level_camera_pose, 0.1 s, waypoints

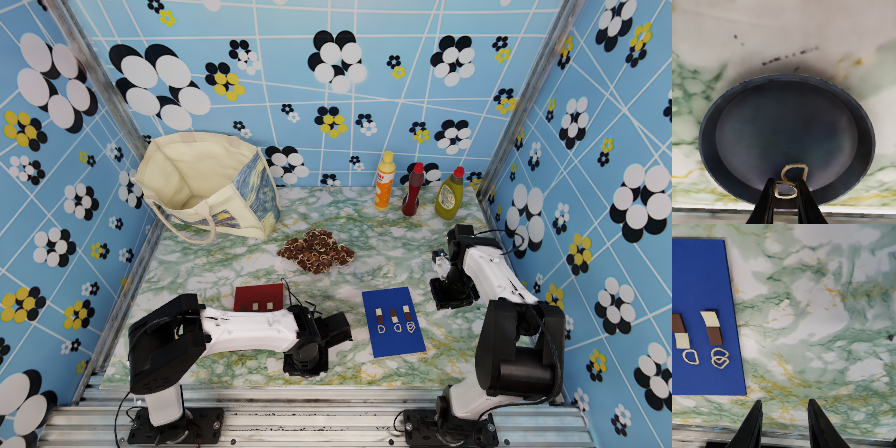R 274 793 378, 0 100 -1, 99 1 12, 31. L -77 867 245, -2 100 -1, 100 2 2, 16. Camera 886, -1 77 63, 100 1 0
R568698345500600499599501512031 L481717311498600499600502502016

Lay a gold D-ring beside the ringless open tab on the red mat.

R569698345500600499599500512032 L481710312500600500600500502011
